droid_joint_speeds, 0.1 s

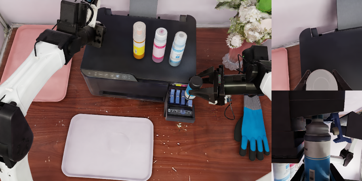R joints -4 97 71 -56 -70 100, 332 -178 203, 15 93 -34, -99 16 1, 36. L joints -19 114 102 -24 0 0, 546 123 217, 75 -25 -61, -32 -95 0, 37. Camera -4 1 830, 46 -1 -89, -1 -100 0

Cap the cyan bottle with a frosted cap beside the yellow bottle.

[0.00, 0.00, 0.00, 0.00, 0.00, 0.00, 0.79, -0.07, -0.18, 0.21, -0.37, -0.04, -0.14, 0.79]
